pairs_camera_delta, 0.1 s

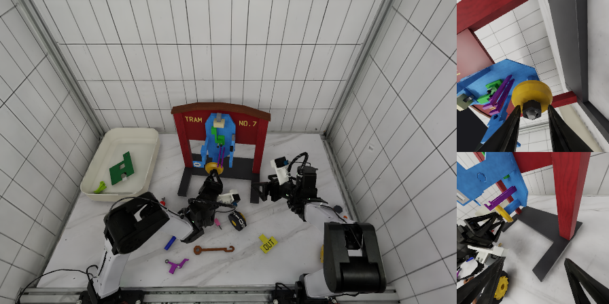R 130 111 892, -69 -21 70, 73 -23 65, 92. L -60 89 913, 9 -76 65, -37 58 73, 41. Camera 880, 0 -64 -76

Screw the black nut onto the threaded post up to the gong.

R: position x=+0 y=+0 z=+0 rotation rx=-0.1 ry=+0.0 rz=+0.0 grip=+1 | L: position x=+1 y=-1 z=-2 rotation rx=+0.9 ry=+1.3 rz=+0.1 grip=+1
